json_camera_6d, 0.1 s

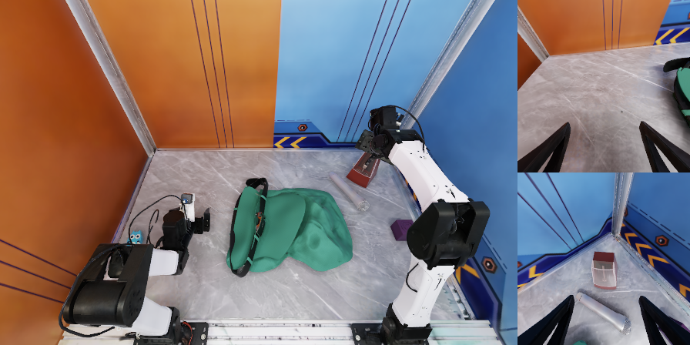R 420 -84 806, 40 -2 91, 80 48 -35, 88. L -234 138 835, 3 -44 90, 100 9 1, 92. Camera 793, 0 -65 -76
{"right": {"position": [0.420, -0.084, 0.806], "rotation": [0.435, -0.876, -0.209, 0.805, 0.482, -0.347], "gripper": 0.088}, "left": {"position": [-0.234, 0.138, 0.835], "rotation": [0.082, -0.896, -0.437, 0.996, 0.088, 0.007], "gripper": 0.092}}

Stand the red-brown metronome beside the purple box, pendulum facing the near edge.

{"right": {"position": [0.426, -0.092, 0.811], "rotation": [0.439, -0.867, -0.235, 0.777, 0.498, -0.385], "gripper": 0.089}, "left": {"position": [-0.234, 0.138, 0.835], "rotation": [0.082, -0.896, -0.437, 0.996, 0.088, 0.007], "gripper": 0.092}}
